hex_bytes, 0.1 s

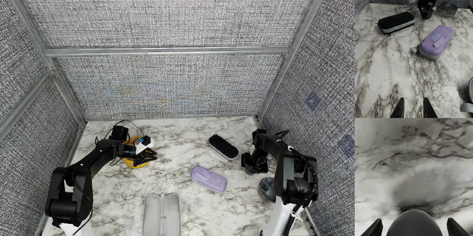R 381 842 443, -1 100 -1, 96 1 -29, 74. L -104 721 447, 89 45 12, 14 -2 -99, 21. Camera 864, 0 72 69, 100 -1 0

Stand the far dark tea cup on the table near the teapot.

80080080080080080031A800800800800800800C22
